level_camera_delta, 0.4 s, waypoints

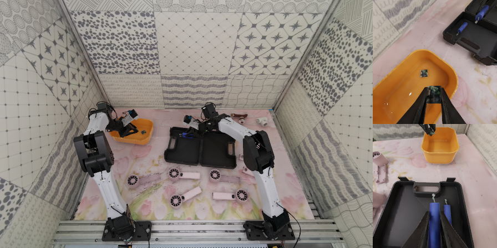R 16 791 580, -77 63 7, 11 2 99, 18. L -284 773 594, 59 73 34, 50 0 -86, 26. Camera 886, 1 77 64, 100 -1 0

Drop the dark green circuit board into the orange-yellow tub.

R500541506501503497487 L504513517499499497485
